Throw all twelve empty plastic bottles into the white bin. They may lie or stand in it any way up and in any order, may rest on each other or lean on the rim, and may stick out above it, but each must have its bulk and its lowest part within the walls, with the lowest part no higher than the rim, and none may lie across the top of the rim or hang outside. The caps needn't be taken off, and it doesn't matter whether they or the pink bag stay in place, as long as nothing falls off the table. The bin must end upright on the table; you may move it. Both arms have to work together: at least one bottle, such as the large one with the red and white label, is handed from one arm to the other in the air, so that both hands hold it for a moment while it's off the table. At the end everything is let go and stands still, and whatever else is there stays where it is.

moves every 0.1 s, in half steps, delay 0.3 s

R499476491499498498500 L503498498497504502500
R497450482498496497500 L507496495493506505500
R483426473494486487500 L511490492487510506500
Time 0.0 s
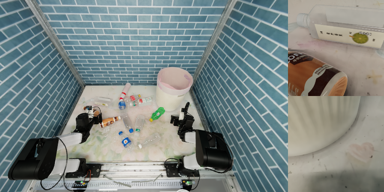C550 R571688359496555583600510499095 L399683356495550587600504503095

R469420470488476479500 L515482494485516510500
R471448476484478482500 L513480498488514511500
R463474475477472477500 L515482497485516510500
R457494471471468474500 L517486493482518513500
R454486476474462467500 L521482492480522514500
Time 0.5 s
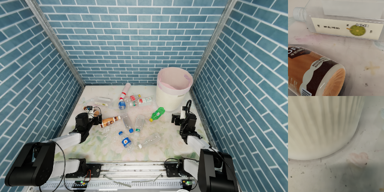C550 R568673356495554584600502505095 L400682354497555583600507498095

R454474484479460463500 L523478491480524514500
R459474487482458464500 L524482488478524513500
R459478487481458462500 L521484485478524513500
R463482489483458463500 L521484485476524515500
R461486491483456463500 L520484483476524515500
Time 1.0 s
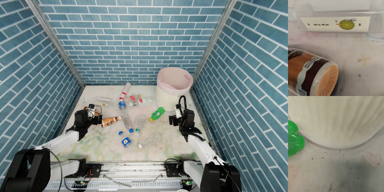C550 R559673353488566574596489526095 L402680354501564577599512489095

R465492493483458463500 L520482483478524513500
R465492493483456463500 L519482482476524512500
R467490494486456463500 L519482482476524512500
R468488496488456462500 L519480482476524512500
R469490498489456464500 L519484482476524512500
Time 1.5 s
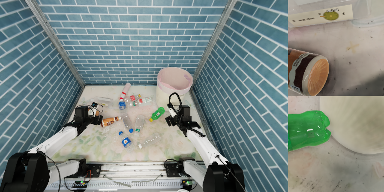C550 R550671351484576563581474552095 L405678352505575566595517474095

R469490498487454465500 L518488480475524513500
R473490500487454465500 L517494478474524511500
R472490498487454465500 L517492478474526511500
R472492498487454465500 L515492480474526511500
R473494497487452465500 L516490481474526511500
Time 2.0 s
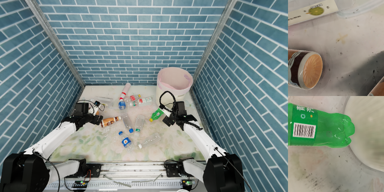C550 R542672350485584552557464574095 L408675350507583555590519461095

R476494500487452465500 L516490481474526511500
R476494500486452466500 L517490478473526510500
R476494500486452466500 L515490480474526509500
R476494500486452466500 L514492478474526509500
R477496499484452467500 L514492478474526509500
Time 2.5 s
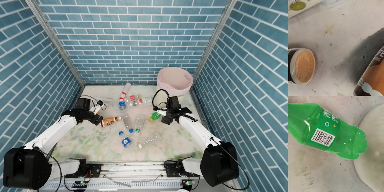C550 R536672351490590542522461589095 L411673349507592540582517445095

R478496501484452467500 L515492477473526510500
R480496502484452467500 L514490478473526510500
R481496501481452467500 L514490478474526509500
R481496501481452467500 L510492476473526507500
R483496500478452466500 L510492476471526508500
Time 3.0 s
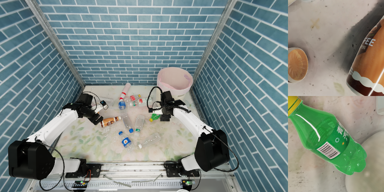C550 R530673352496594532489467594095 L414671348507596525572513432095

R483498497478452466500 L510492476471526508500
R485498496476452466500 L511492475471526508500
R487498492476454466500 L509492471473524507500
R491498491476458470500 L506492474475522506500
R497500485479464473500 L504492475477520506500
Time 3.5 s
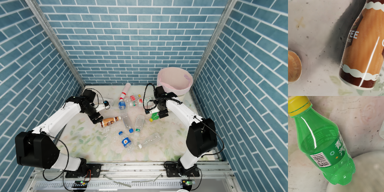C550 R525673355505597525458479589095 L416670347505599511562506422095

R500498486479466473500 L505492477477520506500
R498498487479466473500 L505492477479520505500
R498498487479472478500 L502494479482516506500
R500500483481476480500 L500494480483514504500
R505500479482478481500 L502494482483514504500
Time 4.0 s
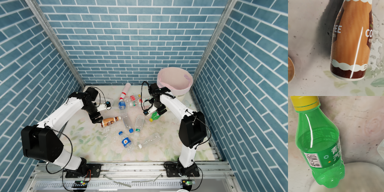C550 R523673357513597519438493578095 L418670346503600500553498415095

R505498479484484484500 L501494484488510504500
R505498479486488488500 L500496486490508503500
R506498481489492491500 L498496487492506503500
R504498482491494491500 L499496488492504503500
R503498483493496493500 L500496490492504503500
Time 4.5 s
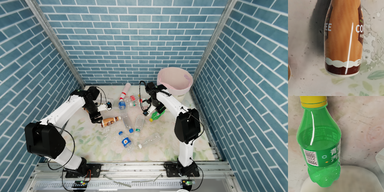C550 R523673357518597516430501572095 L419670345502600495548495413095

R503498483493496493500 L500496493494502502500
R504498485493498493500 L498498494
R505500489495498496500 L499500496
R504502495
R502502496
